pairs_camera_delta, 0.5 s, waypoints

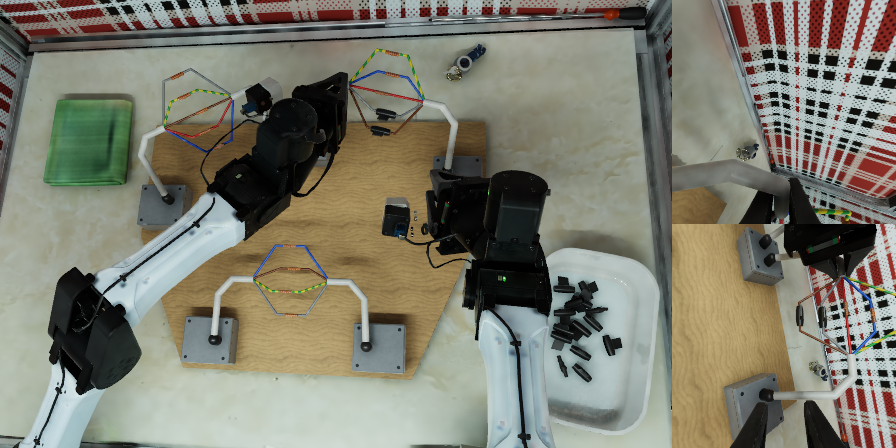R 137 -52 819, -35 -52 78, 12 -85 -52, 25. L 7 -206 880, 41 -76 51, -3 -57 -82, 10. Camera 942, -14 -26 -95

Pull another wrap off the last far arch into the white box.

R: position x=-51 y=-70 z=+16 rotation rx=+7.6 ry=-6.7 rz=-6.8 grip=+1 | L: position x=-1 y=-1 z=-2 rotation rx=+0.3 ry=+0.0 rz=-0.4 grip=-10
